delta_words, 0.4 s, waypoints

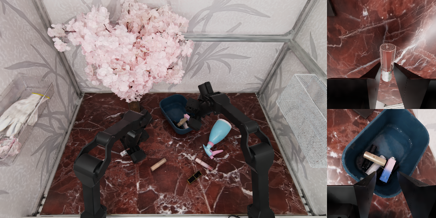R 157 775 605, -35 87 36, 39 -21 90, 40. L -164 820 428, -31 95 -2, 55 16 -82, 18. Camera 874, 1 77 64, 100 -1 0

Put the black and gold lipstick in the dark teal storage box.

R up 7 near 6 tipaway 2 ccw 6 tipright 2 open 1 L right 2 up 8 away 4 tipaway 2 ccw 6 close 6
